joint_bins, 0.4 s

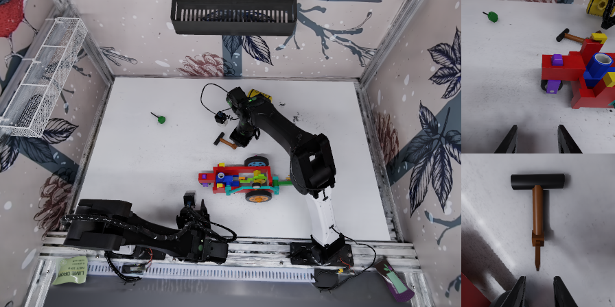R joints 35 126 110 -65 -3 -26, 376 -32 75, 9 15 -98, 86 -50 1, 28. L joints -93 91 39 -50 -61 -107, 137 109 70, 89 5 -46, 7 -100 3, 37. Camera -100 -22 908, 45 3 -89, 4 -100 -1

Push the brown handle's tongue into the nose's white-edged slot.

128 131 122 137 128 129 76 128 128 128 128 128 128 103
